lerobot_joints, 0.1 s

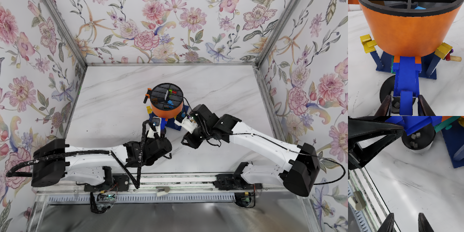R joints 49 68 52 -44 -16 3, 153 -54 147, 9 53 -84, 78 -56 -28, 29. L joints -74 71 35 -13 -51 -41, 205 67 136, 86 -17 -48, -20 -98 -1, 32. Camera -159 4 903, 50 -1 -87, -1 -100 0
{"right_j1.pos": 48.7, "right_j2.pos": 68.4, "right_j3.pos": 51.6, "right_j4.pos": -43.9, "right_j5.pos": -16.5, "right_j6.pos": 3.1, "right_grip.pos": 31, "left_j1.pos": -74.1, "left_j2.pos": 71.1, "left_j3.pos": 34.8, "left_j4.pos": -12.7, "left_j5.pos": -50.9, "left_j6.pos": -41.3, "left_grip.pos": 34}

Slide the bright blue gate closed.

{"right_j1.pos": 48.7, "right_j2.pos": 68.4, "right_j3.pos": 51.6, "right_j4.pos": -43.9, "right_j5.pos": -16.5, "right_j6.pos": 3.1, "right_grip.pos": 32, "left_j1.pos": -73.4, "left_j2.pos": 71.4, "left_j3.pos": 32.9, "left_j4.pos": -9.3, "left_j5.pos": -48.6, "left_j6.pos": -39.2, "left_grip.pos": 34}
